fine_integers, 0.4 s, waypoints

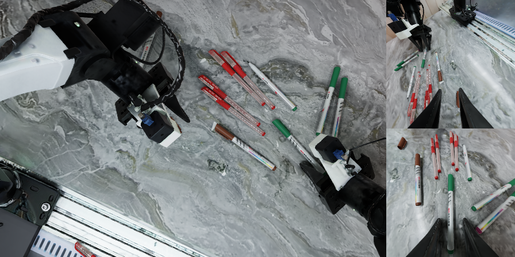R 279 -198 14, 31 65 -70, 91 -42 1, 40. L 227 58 99, -19 -76 -62, -87 42 -25, 29. Camera 145 -10 746, 13 6 -99, 41 -91 0
27909,-19774,1375,-21627,-13900,-9166,3969,22671,5814,9947,11435,-20979,8580,2919

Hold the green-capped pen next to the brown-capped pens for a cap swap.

27634,-19768,1181,-21743,-13770,-8925,0,22651,5804,9953,11431,-20977,8574,3006
